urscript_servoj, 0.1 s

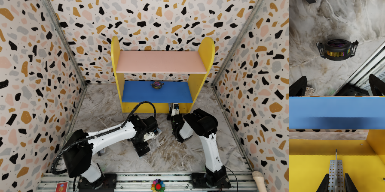R joints 27 131 41 81 28 5, 456 -158 49, 99 -1 -14, -1 -100 0, 26. L joints -54 90 67 -67 0 5, 156 87 113, -1 0 -100, -86 -51 0, 94. Camera -116 65 880, 64 -1 -77, -1 -100 1
servoj([0.4735, 2.2878, 0.7135, 1.4098, 0.4828, 0.0797]) # right
rq_move(186) # right
servoj([-0.9452, 1.5754, 1.1742, -1.1779, 0.0014, 0.0888]) # left
rq_move(2) # left

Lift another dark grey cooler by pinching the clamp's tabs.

servoj([0.4831, 2.2779, 0.6950, 1.4249, 0.4910, 0.0776]) # right
servoj([-0.9502, 1.5886, 1.1599, -1.1495, -0.0046, 0.0770]) # left
rq_move(0) # left
